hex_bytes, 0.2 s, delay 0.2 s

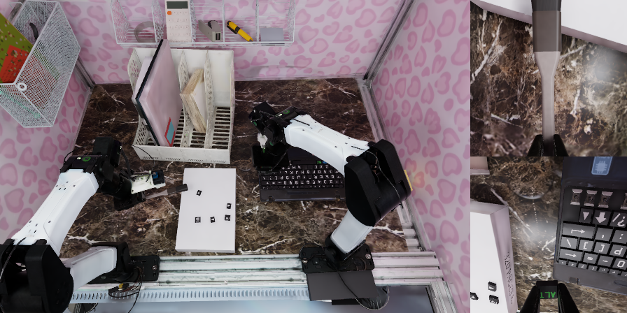R 66 773 391, -21 98 -4, 97 21 7, 16. L -292 779 309, 25 96 10, 28 2 -96, 10. Camera 875, -2 87 50, 100 2 0

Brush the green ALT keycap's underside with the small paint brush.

8AD94384477281385CE647BE7C97F57F281080AFFF
